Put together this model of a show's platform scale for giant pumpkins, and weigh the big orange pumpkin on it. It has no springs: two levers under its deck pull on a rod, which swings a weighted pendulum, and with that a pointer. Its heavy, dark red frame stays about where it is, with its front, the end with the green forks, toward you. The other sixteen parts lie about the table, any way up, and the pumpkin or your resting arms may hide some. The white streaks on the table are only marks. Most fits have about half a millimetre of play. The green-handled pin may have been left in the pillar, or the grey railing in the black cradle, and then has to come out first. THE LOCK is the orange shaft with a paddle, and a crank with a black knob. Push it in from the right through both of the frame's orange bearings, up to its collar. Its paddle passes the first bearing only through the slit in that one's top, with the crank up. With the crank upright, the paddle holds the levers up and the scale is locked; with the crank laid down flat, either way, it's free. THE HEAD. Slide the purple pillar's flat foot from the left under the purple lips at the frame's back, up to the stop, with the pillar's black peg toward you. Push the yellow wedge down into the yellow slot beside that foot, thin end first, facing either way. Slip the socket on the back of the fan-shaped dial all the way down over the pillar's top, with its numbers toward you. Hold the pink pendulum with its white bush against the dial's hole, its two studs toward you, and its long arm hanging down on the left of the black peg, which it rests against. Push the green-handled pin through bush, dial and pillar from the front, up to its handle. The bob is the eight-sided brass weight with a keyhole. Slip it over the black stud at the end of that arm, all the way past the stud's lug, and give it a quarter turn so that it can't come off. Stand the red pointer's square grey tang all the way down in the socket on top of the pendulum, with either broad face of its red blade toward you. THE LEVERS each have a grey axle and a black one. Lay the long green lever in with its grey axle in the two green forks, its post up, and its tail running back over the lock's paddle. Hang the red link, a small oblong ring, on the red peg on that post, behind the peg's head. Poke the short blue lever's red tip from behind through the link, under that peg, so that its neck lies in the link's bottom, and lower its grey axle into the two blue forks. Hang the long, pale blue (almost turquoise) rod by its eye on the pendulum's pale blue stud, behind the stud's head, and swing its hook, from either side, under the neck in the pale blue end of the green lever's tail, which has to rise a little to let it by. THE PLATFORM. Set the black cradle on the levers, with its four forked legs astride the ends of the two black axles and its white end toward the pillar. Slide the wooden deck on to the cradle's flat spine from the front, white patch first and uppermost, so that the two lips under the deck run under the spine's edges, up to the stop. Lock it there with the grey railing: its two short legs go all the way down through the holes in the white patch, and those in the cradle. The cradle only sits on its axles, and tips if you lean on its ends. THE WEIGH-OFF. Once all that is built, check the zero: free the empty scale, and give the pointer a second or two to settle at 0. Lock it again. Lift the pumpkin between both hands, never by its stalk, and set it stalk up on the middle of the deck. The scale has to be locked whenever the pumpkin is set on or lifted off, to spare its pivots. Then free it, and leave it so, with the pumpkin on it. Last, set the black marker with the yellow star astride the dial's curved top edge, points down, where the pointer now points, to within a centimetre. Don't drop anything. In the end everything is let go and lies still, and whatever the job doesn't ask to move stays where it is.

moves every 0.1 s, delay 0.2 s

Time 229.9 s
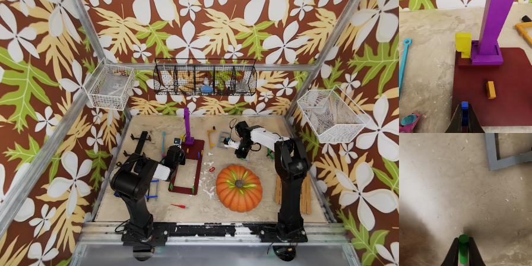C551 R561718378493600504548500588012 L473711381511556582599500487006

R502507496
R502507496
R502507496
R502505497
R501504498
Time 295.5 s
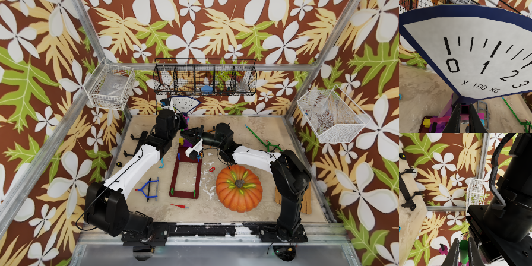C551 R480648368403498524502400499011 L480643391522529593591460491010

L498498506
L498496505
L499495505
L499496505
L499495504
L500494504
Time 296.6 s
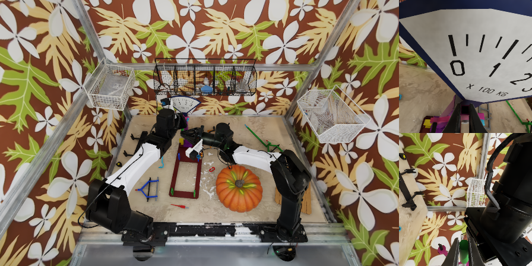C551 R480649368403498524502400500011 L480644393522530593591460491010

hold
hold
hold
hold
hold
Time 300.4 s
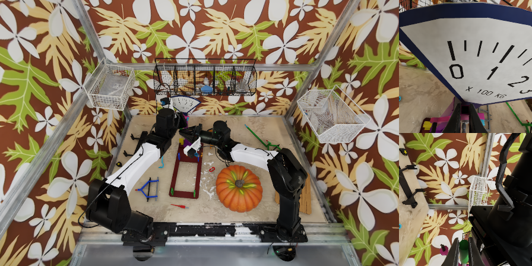C551 R479650371403501525499400499011 L480643393522529593591460491010

hold
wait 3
R501500503
R501500506
R501500508
R501500509
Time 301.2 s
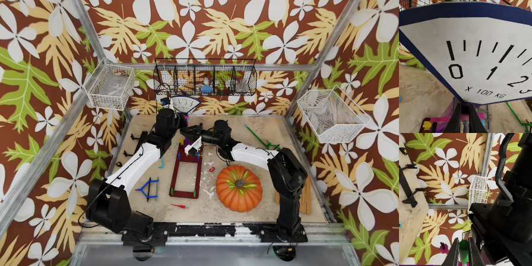C551 R479650372403501525499400499011 L480643393522529593591460491010

R501500507
R501500507
R501499507
R501499507
R500500505
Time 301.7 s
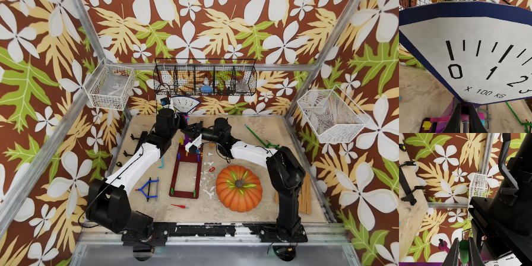C551 R480650376403501525499400499011 L480643393523529593591460491010

R500500502
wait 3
R500500504499500501490
R501499507498500502490
R501499507499500505490
R501499506499500507490
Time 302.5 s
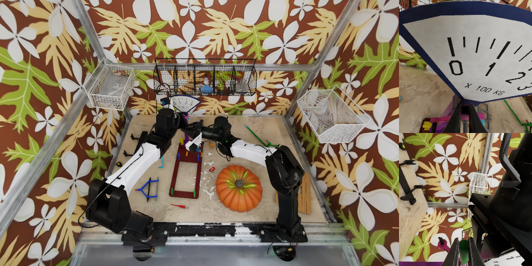C551 R480649377403500524499400499011 L480643393522529593591460491010

R501499505499500510490
R501500504499500511490
R501500504500501511490 L501502499
R502500504500502510490 L501502499
R503500505499503504490 L501502499
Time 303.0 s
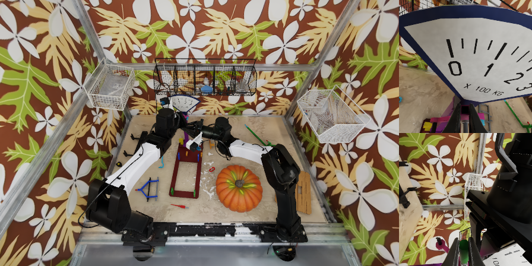C551 R480649378403492522508400499011 L479643393521529593591460492010

R503500505498503499490 L501502499
R502501505498503494490 L502502499
R502501506498503491490 L501502499
R502501505497503489490
R502501502496502488490
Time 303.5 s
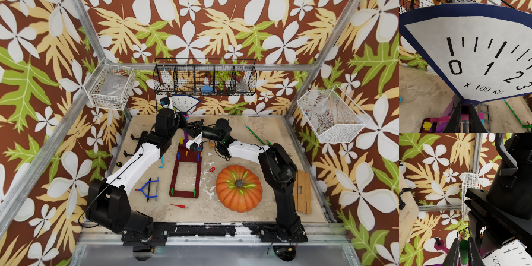C551 R480649380403491523509400498011 L479643393521529593591460492010

R502501500496502487490 L501501499
R503501501496502486490
R503501501497502486490
R503502501497502486490
R503502500498502490490
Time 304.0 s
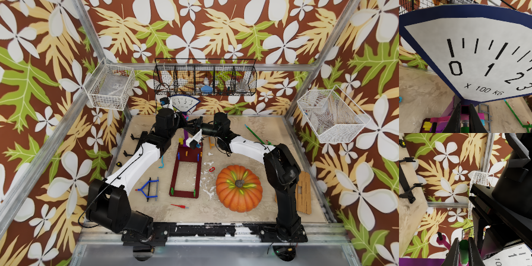C551 R480649381403505523495400499011 L479643393521529593591460492010

R503502501498502494490
R503501502499502499490
R503501502499502502490
R503501503499502504490
R503500503499502506490
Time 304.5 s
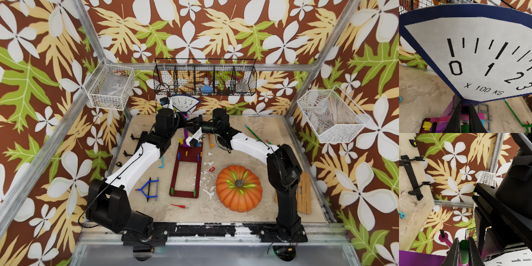C551 R480649382403511523489401500011 L479643393522529593591460491010

R503500504499502507490
R502500505500502508490
R503500506500502508490
R503500506500502508490
R504500506500502507490
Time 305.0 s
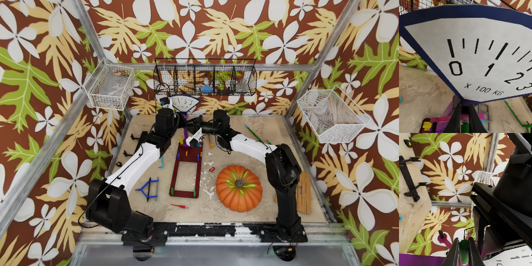C551 R480649382403506523494400500011 L479643393522529593591460491010

R504500506500502505490
R504501505499503503490 L501501499
R504501505499503502490 L501501499
R504501504499503502490 L501501499
R504500504499503502490
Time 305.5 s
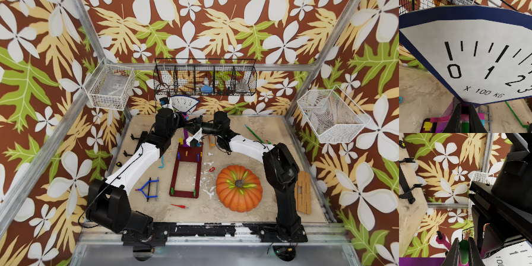C551 R479649382402501522499400500011 L479643394521529593591460492010

R503501504499503501490
R503501505
R502501504
R502501504
R502501504
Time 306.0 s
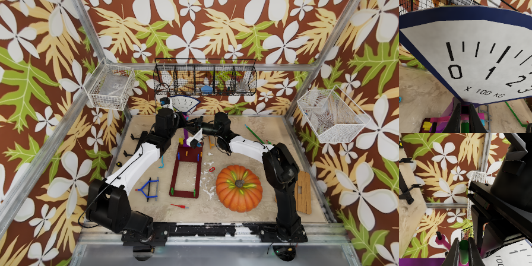C551 R480649382402499522501400500011 L479643393522529593591460491010

R502501504
R502501504
R502501504
R502501504
R502501504
R502501504
R502501504
R502501504 L500501499499500501516
R502501503 L500501499499500501516
R502501503 L500501500500500501513
L500492502503500499500
L500488504505500499500
L500488504505500499500
L500488504505500499500
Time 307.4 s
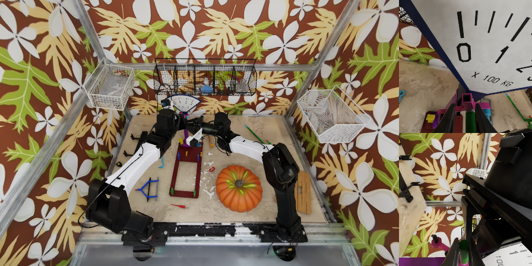C551 R480649383403499524501400500011 L479646392522534591592461493024

L500489503505500498500
L500491503504500498500
L500494502
L500497501
hold
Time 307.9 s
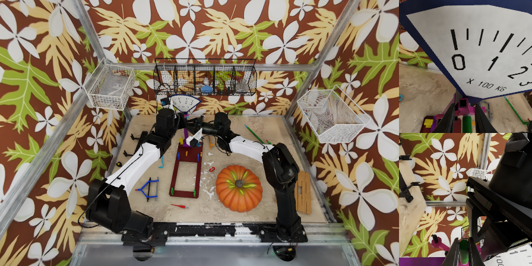C551 R480649383403499524501400500011 L479643393522530593591460491024

hold
hold
R500501500500499499516
R500501500500499500516
R500501499500499500513
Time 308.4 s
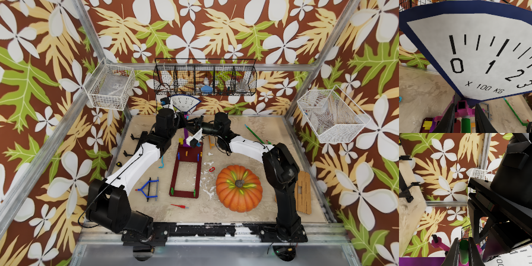C551 R480649383403500525500400501012 L479643393522529593591460491024

R491495487503495502500
R491495488503495502500
R491494488503495502500
R492494489503496502500
R494495491503496502500
R495495492503496501500
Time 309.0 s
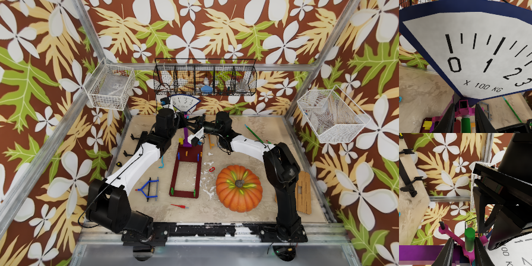C551 R483650386404502528499400503025 L479643393522529593591460491024

R495496493502497501500
R496498494501497500500
R497498496
R499499498
hold
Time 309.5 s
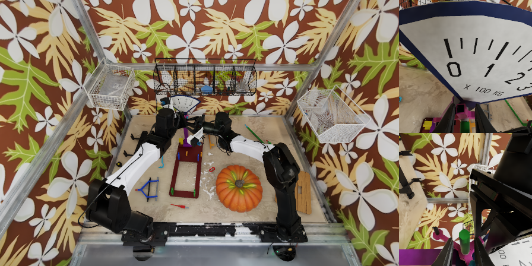C551 R481650385404500526500400501025 L479643393522529593591460491024

hold
hold
hold
hold
R508499498 L500499494
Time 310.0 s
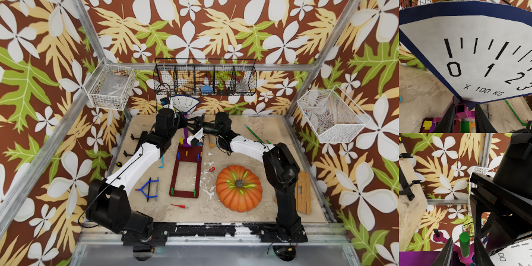C551 R481650384403500525500400501025 L479643393522530593591460491024

R516500494 L500497488
R524500492500499500500 L498495482
R529495491 L496494478
R529491499498501501500 L496499477
R525488504495504502500 L495505478497500502500
R521486509490506503500 L496511486496500502500
R521488513485508503500 L498514492496499502500
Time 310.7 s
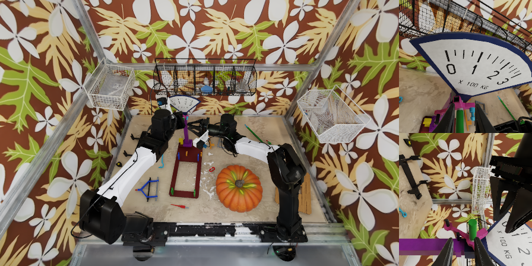C551 R489651383403502525499400503025 L478637386524526594591459489024

R523492519481510503500 L499515497496499502500
R526493523478512504500 L499516498496499502500
R528491526477515505500 L499514498497499502500
R529488527476516506500 L499514498497499502500
R529485526476516506500 L500511498
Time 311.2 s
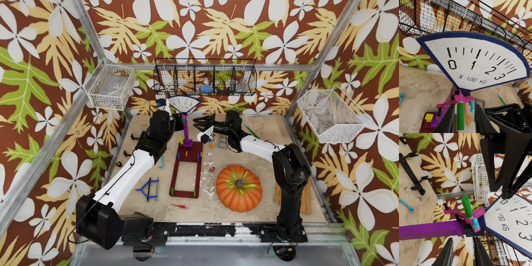C551 R496652389406506533502403523025 L478637385523528593591459489024

R530485525476516507500 L500505499
R531488523475517507500
R531491521475517508500
R531493519475517508500
R531493518475517508500
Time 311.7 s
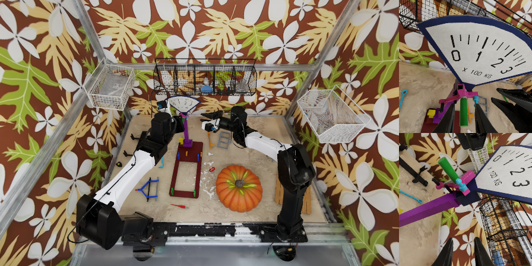C551 R505652398412513547513413548025 L478640384522530593591460491024

R531494517476517509500
R532494515476517509500
R532496513477517510500
R532496511477518510500
R531496509477518510500
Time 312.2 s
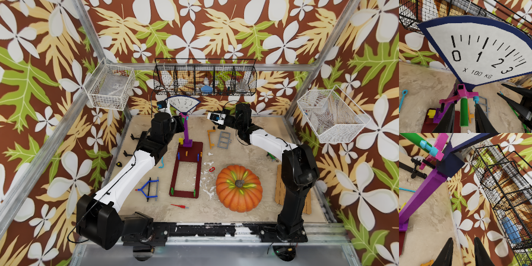C551 R515655404421523556529433568025 L478640384522530593591460491024

R531497508478518510500
R531499506478518510500
R532500505478518510500
R532501503478519510500
R532502502479519511500
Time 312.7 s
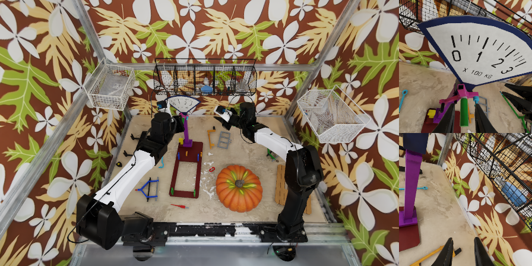C551 R525659407430533563548456576025 L478640384522530593591460491024

R530502500480518510500
R527503498482516509500
R524504497484515508500
R517501497489511506500
R515500496491510505500
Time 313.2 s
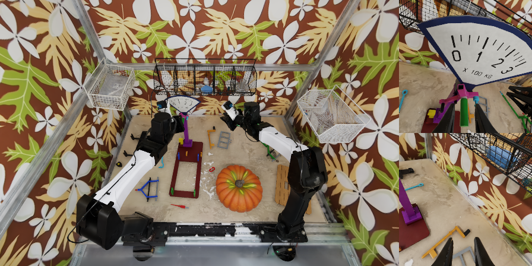C551 R534663408438543566565480573025 L478640384522530593591460491024

R515500496493509504500
R516500496493509504500
R517501496493509504500
R516502496492509504500
R516503495492508503500
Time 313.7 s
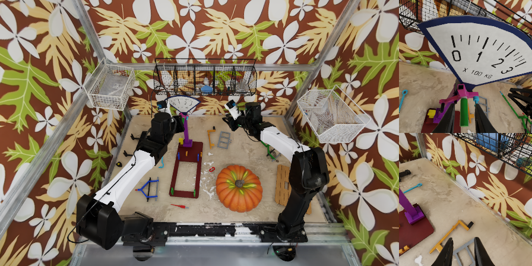C551 R537665407441546567571489570025 L478640384522530593591460491024

R513501495494507502500
R511498496497505502500
R509496497499504501500
R508495497500504501500
R508496497500503501500
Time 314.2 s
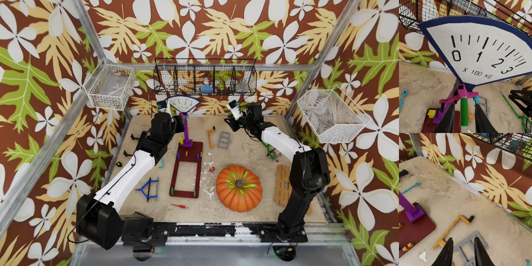C551 R539666407444549566574495567025 L478640384522530593591460491024

R508496497500503501500
R506495499
R504496500
hold
hold
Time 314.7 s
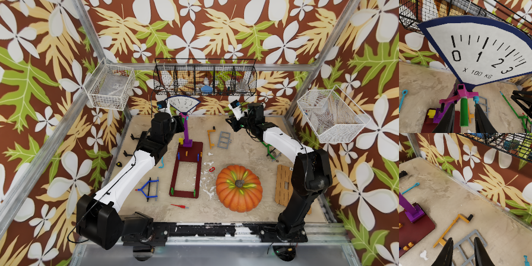C551 R541665406445549568576496565025 L478640384522530593591460491024

hold
R507506498494505502500
R514512496488510505500
R520517492483514507500
R523521489480516508500
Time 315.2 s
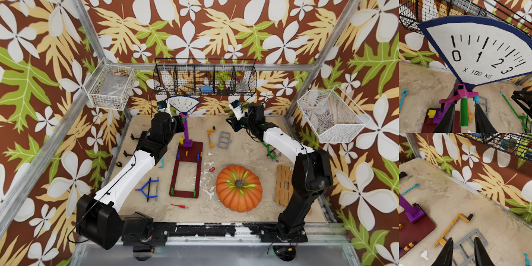C551 R542666406446550568578499563025 L478640384522530593591460491024

R523523487479517508500
R522523485479517508500
R521525483478517508500
R521525482478517508500
R521525480478518507500
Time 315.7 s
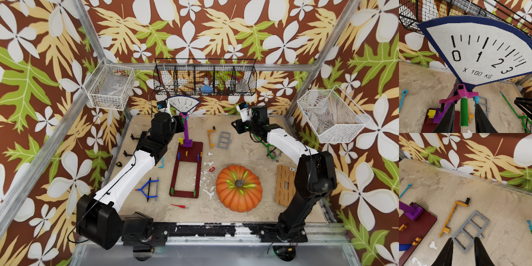C551 R551673402455561565588520543025 L478640384522530593591460491024

R521525478478518507500
R520525476478519507500
R520525475479519507500
R519526474479519506500
R519526473478519506500
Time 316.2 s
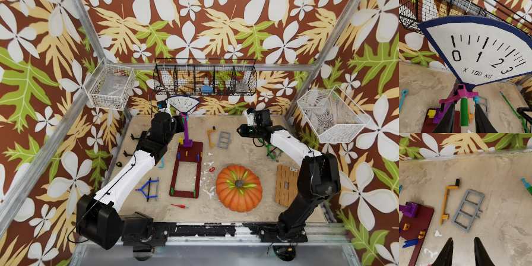C551 R559681395462572558592536515025 L478640384522530593591460491024

R519525472478520505500
R519525471478520505500
R519525468479520504500
R518524467479520504500
R518524465479520504500
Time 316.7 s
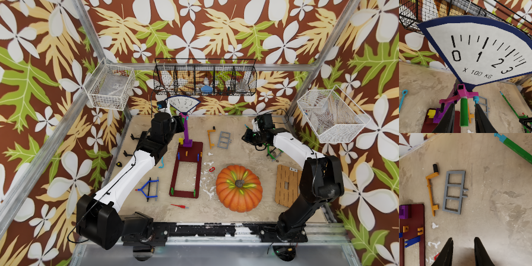C551 R566689385470583547589542483025 L478640384522530593591460491024

R517522465478520503500
R517522463478521503500
R517522462478521502500
R517522459478521501500
R517521459478521501500
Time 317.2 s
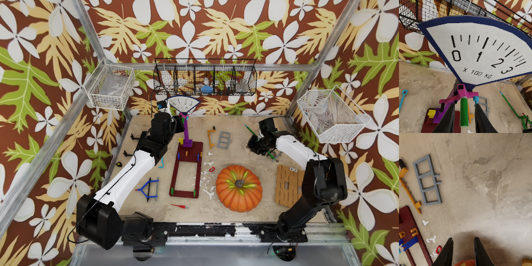C551 R572696374475591534579539452025 L478640384522530593591460491024

R516520458478521500500
R515519457477521500500
R515518456477520499500
R514517455477520499500
R511512465483514498500
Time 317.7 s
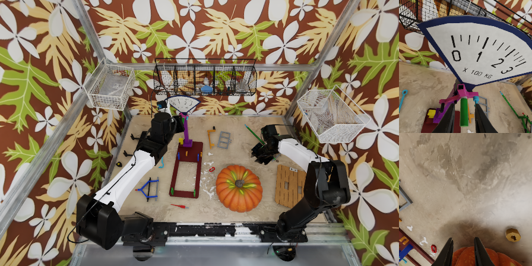C551 R577703362480596518562527426025 L478640384522530593591460491024

R510510466484513498500
R509508468485512497500
R508508470485510497500
R508508471485509497500
R507508473486508498500
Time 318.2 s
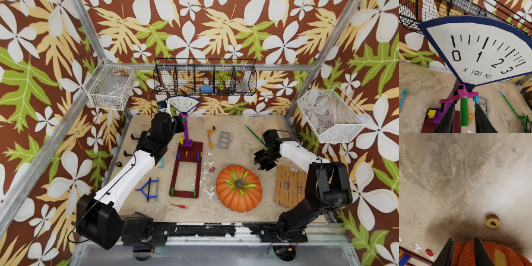C551 R580706353482598507548515413025 L478640384522530593591460491024

R507508473487508497500
R506507476488506498500
R504508480490504498500
R503509482492502498500
R501511483492501498500
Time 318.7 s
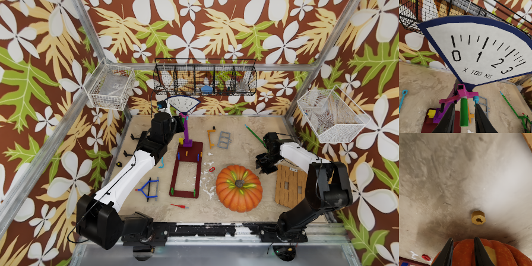C551 R581707348483599501540508409025 L478640384522530593591460491024

R500511485493500498500
R500508489495499498500
R501507490495499498500
R502505491495499498500
R501504491495499498500
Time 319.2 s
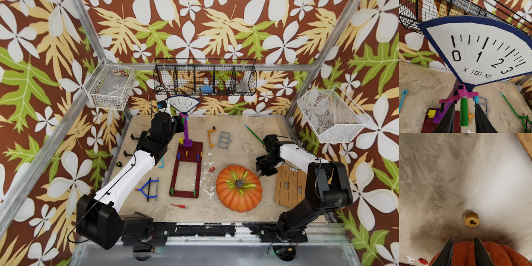C551 R581709346483599499538505408025 L478640384522530593591460491024

R501504491495499498500
R502504491495499498500
R501504491495499499500
R501504491495499499500
R500504492495499499500
R500503494496499499500
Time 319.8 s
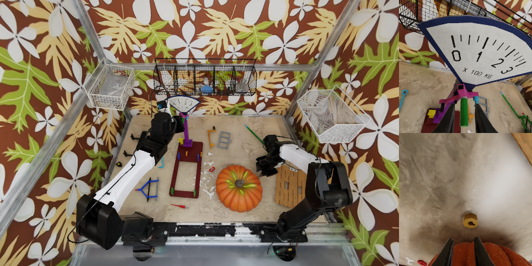C551 R582710345484599498538504407025 L478640384522530593591460491024

R500502497
hold
hold
R500499502
R500499502
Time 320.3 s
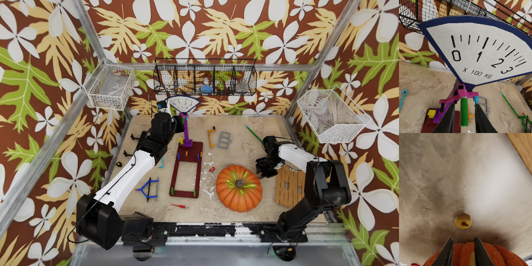C551 R582711343485599494538500408025 L478640384522530593591460491024

R500499502
R500499502
R500499502
R500499502
R500499502
R500499502
R501499503500499504517
R502499503498498507517
R502499502496496511510
R501499501494495514500
R499498500494494516500
R497497499493493518500
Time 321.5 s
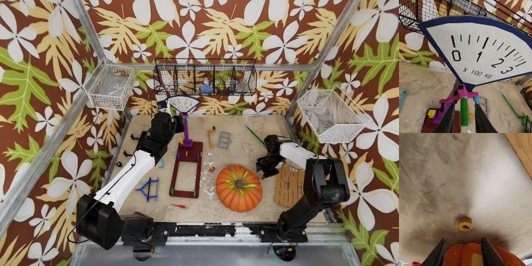C551 R584711345480598491540499408042 L478640384522530593591460491024

R496496497493492519500
R496496496493492519500
R495495495494493518500
R494495494494494516500
R493494494496495512500
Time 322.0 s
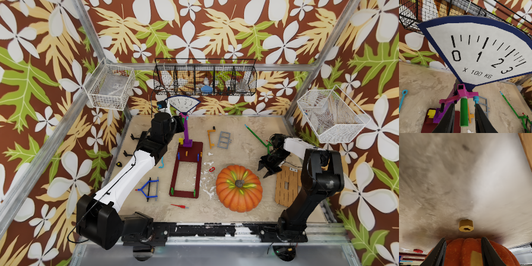C551 R585711346465592481547499412042 L478640384522530593591460491024

R493495494497497509500
R493495495498499506500
R495496496499500505500
R495496497499501504500
R495497497499501504500
